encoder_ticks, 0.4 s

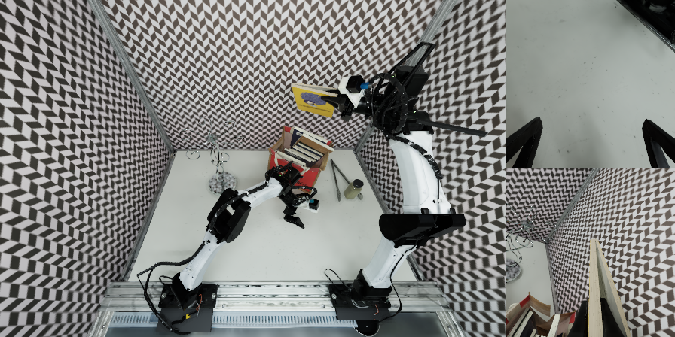R joints 0 111 136 -32 -57 -47, 473 -159 509, 53 84 -7, 66 -36 66, 8. L joints -45 138 114 -49 50 70, 270 -153 78, -43 -66 -61, -84 54 0, 93. Camera -42 64 796, 63 1 -78, 0 -100 -1
2044,3309,3600,1690,1394,1517,8,1531,3619,3341,1490,2616,2843,93

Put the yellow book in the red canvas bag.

2043,3310,3606,1683,1390,1517,0,1531,3619,3341,1490,2616,2843,93
